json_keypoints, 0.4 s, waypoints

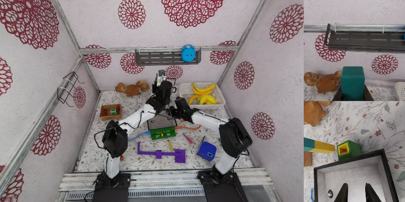R 406 -61 118, 56 43 -71, -6 -83 -55, 25. L 483 18 369, 99 12 -4, 12 -99 -2, 24. Camera -121 67 881, 64 -1 -77, -3 -100 -2
{"right": {"points": [338.8, -112.3, 202.7, 407.1, -42.1, 129.9, 404.4, -79.3, 105.2]}, "left": {"points": [364.0, 3.8, 374.4, 485.7, -3.4, 369.0, 480.4, 40.2, 370.0]}}

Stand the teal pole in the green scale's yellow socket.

{"right": {"points": [338.6, -113.2, 202.0, 407.0, -42.3, 129.8, 404.1, -80.2, 104.3]}, "left": {"points": [365.2, 0.7, 373.6, 485.4, 7.3, 371.1, 482.7, 27.1, 371.1]}}
